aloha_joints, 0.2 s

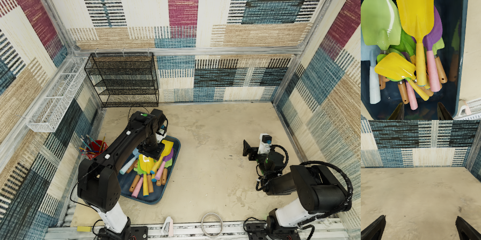R joints -1 89 12 68 -2 2, 368 -306 108, 98 1 -18, 0 -100 -4, 94. L joints -24 97 89 -82 0 4, 279 183 153, -2 1 -100, -46 -89 0, 44. Camera -116 64 876, 64 -1 -77, -3 -100 -1
[-0.421, 1.699, 1.549, -1.428, -0.004, 0.066, 0.47, -0.015, 1.553, 0.203, 1.192, -0.030, 0.033, 1.00]

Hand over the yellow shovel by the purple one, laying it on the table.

[-0.380, 1.716, 1.544, -1.407, 0.052, 0.105, 0.47, -0.015, 1.553, 0.203, 1.192, -0.030, 0.033, 1.00]
